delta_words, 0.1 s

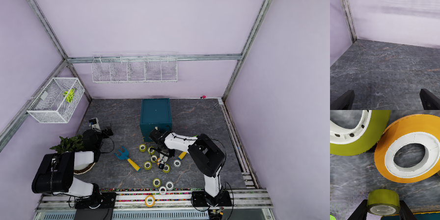R 5 879 380, 6 98 21, -96 0 28, 45. L -410 770 508, -11 27 96, 99 -7 14, 92. Camera 899, -1 77 64, 100 1 0

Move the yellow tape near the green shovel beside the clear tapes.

R right 1 up 25 near 5 tipaway 0 close 45 L right 0
